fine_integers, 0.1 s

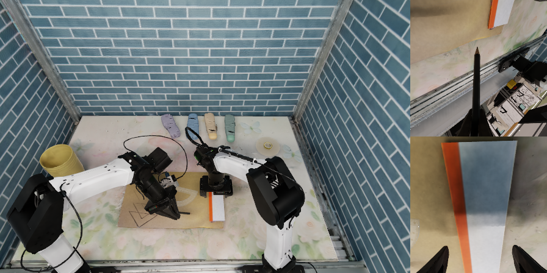R 278 -130 37, -1 -2 -100, -1 -100 2, 73. L 161 10 128, -41 -58 -71, 8 -80 60, 6. Camera -140 -72 862, 66 -2 -75, -2 -100 1
27811,-12978,3704,31177,-201,-203,7315,16066,952,12781,24306,-767,-5512,648

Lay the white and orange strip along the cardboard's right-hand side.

27597,-14289,4563,31329,-184,-209,7156,16047,938,12779,24293,-766,-5532,0
